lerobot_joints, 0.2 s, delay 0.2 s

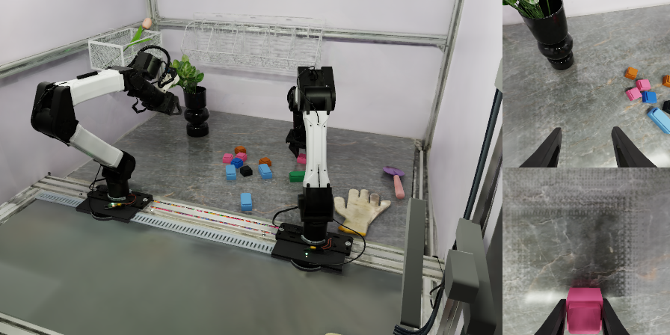R joints 20 120 86 -43 5 21, 422 -171 22, 25 -1 -97, -4 -100 0, 36. L joints -12 47 45 -40 -1 1, 266 248 201, 72 -16 -67, -21 -98 0, 53. Camera -901 -447 735, 82 29 -49, 33 -94 0
{"right_j1.pos": 19.5, "right_j2.pos": 119.6, "right_j3.pos": 85.6, "right_j4.pos": -43.0, "right_j5.pos": 5.0, "right_j6.pos": 20.9, "right_grip.pos": 38, "left_j1.pos": -11.6, "left_j2.pos": 47.0, "left_j3.pos": 45.3, "left_j4.pos": -39.5, "left_j5.pos": -0.7, "left_j6.pos": 0.7, "left_grip.pos": 57}

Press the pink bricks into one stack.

{"right_j1.pos": 20.2, "right_j2.pos": 117.7, "right_j3.pos": 88.5, "right_j4.pos": -47.5, "right_j5.pos": 5.2, "right_j6.pos": 21.2, "right_grip.pos": 15, "left_j1.pos": -11.6, "left_j2.pos": 47.0, "left_j3.pos": 45.3, "left_j4.pos": -39.5, "left_j5.pos": -0.7, "left_j6.pos": 0.7, "left_grip.pos": 56}
